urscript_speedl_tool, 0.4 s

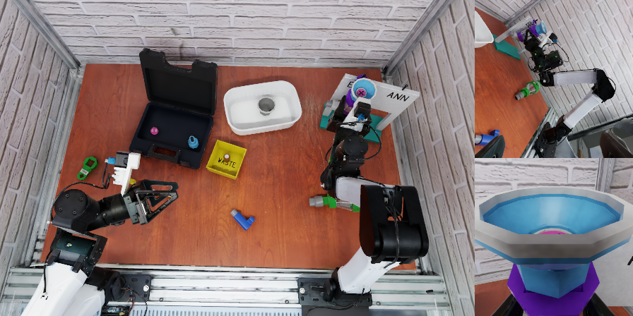R 332 720 428, 30 -6 95, 96 0 -30, 48. L -141 634 152, 94 4 33, 19 -88 -44, 86. Camera 911, 1 94 34, 100 -1 0

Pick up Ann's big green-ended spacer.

speedl(in_tool([0.000, 0.000, 0.000, 0.00, 0.00, 0.00]), a=5) # right
rq_move(70) # right
speedl(in_tool([0.000, 0.000, 0.000, 0.00, 0.00, 0.00]), a=5) # left
rq_move(7) # left
